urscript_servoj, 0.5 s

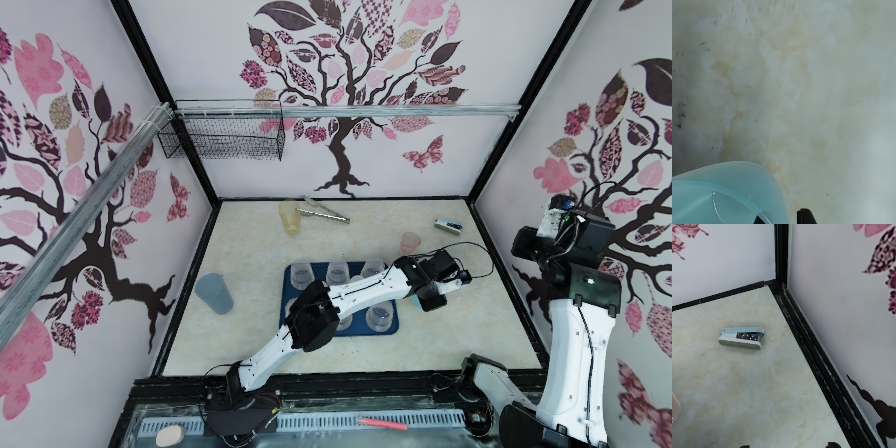R joints -23 55 77 -53 -2 -1, 259 -410 362, 81 -30 -51, -36 -93 -1, 30. L joints -68 136 126 -47 6 13, 219 -243 119, 13 -53 -84, -98 -17 -5, 10. Camera -132 69 878, 64 -2 -76, -3 -100 1
servoj([-0.3952, 0.9532, 1.3475, -0.9287, -0.0301, -0.0157]) # right
rq_move(170) # right
servoj([-1.1872, 2.3740, 2.1959, -0.8226, 0.1017, 0.2188]) # left
rq_move(226) # left

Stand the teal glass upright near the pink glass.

servoj([-0.3952, 0.9542, 1.3475, -0.9287, -0.0301, -0.0157]) # right
rq_move(171) # right
servoj([-1.1865, 2.3615, 2.1337, -0.7698, 0.1051, 0.2171]) # left
rq_move(170) # left
